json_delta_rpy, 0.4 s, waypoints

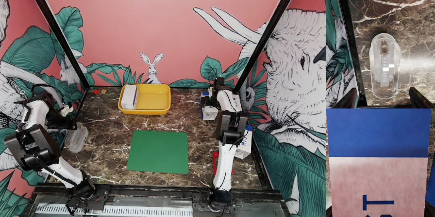R 555 -328 73, 37 2 -93, 5 -100 0, 94. L 275 474 146, 10 0 -100, 1 -100 0, 79. Camera -106 -73 878, 60 5 -80, 8 -100 0

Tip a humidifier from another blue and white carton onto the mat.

{"right": {"position": {"x": -0.4, "y": 0.0, "z": 0.9}, "rotation": {"roll": 0.0, "pitch": 0.2, "yaw": 0.2}, "grip": 0.94}, "left": {"rotation": {"roll": -0.1, "pitch": -0.4, "yaw": 0.1}}}
